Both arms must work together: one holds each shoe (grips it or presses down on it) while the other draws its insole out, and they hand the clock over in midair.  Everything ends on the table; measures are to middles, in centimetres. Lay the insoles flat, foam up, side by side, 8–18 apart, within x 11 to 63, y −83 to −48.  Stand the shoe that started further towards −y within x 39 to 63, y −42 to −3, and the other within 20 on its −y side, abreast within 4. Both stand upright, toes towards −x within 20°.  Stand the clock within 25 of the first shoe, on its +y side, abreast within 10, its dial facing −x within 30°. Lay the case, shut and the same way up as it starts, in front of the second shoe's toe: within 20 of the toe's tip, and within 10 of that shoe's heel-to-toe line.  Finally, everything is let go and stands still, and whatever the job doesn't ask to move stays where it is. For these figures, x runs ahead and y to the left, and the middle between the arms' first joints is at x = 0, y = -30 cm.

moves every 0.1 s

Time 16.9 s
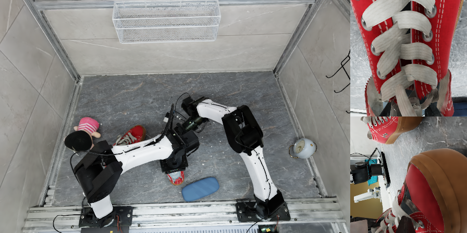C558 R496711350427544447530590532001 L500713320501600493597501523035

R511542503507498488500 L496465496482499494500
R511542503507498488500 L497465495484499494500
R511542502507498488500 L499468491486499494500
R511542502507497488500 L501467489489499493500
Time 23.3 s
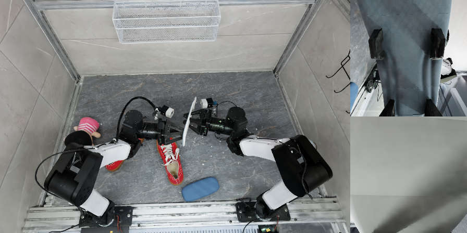C558 R512672358403502524502600497043 L511671341600501493501400502035

R500502499
R500502499
R500502499
hold
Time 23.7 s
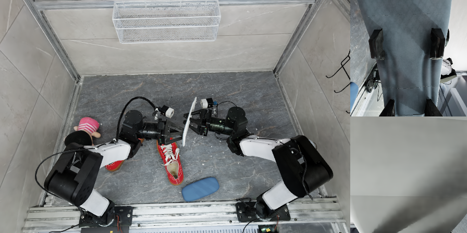C558 R513672358403503524502600497042 L511671341600501493501400502035

hold
hold
hold
L500500499499500500530
L500500500499500500530
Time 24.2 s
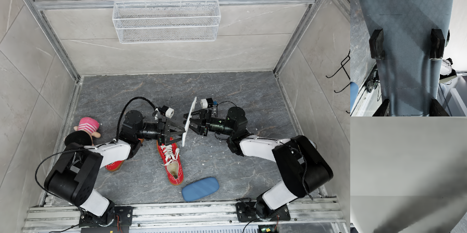C558 R512672358403503524503600498042 L510672341600501493501400502055

L500500500499500500519
hold
hold
hold
hold
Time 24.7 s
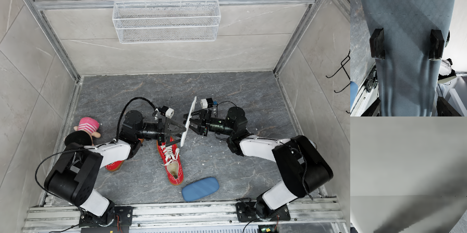C558 R512672358403503524503600499041 L510672341600501493501400503065

R514513495495499496500 L489505501499501502500
R528526491492499490500 L477510502498502503500
R544529489494502485500 L466515506498498505500
R554526493497505483500 L461517507499495507500
